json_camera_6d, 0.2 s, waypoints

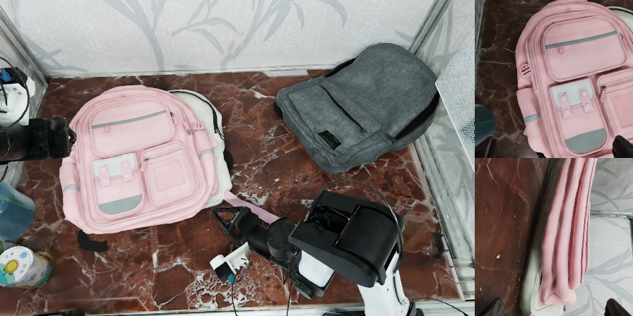R -37 142 759, -82 -34 45, -20 -57 -79, 81. L -355 -35 604, -2 -8 100, 100 -7 2, 89. Camera 789, -2 -48 -87
{"right": {"position": [-0.037, 0.142, 0.759], "rotation": [-0.533, 0.744, -0.403, -0.201, -0.574, -0.794], "gripper": 0.081}, "left": {"position": [-0.355, -0.035, 0.604], "rotation": [-0.072, -0.994, -0.085, 0.997, -0.074, 0.017], "gripper": 0.089}}

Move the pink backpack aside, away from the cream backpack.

{"right": {"position": [-0.078, 0.146, 0.760], "rotation": [-0.691, 0.638, -0.340, -0.160, -0.594, -0.788], "gripper": 0.076}, "left": {"position": [-0.355, -0.035, 0.603], "rotation": [-0.072, -0.994, -0.084, 0.997, -0.073, 0.013], "gripper": 0.090}}
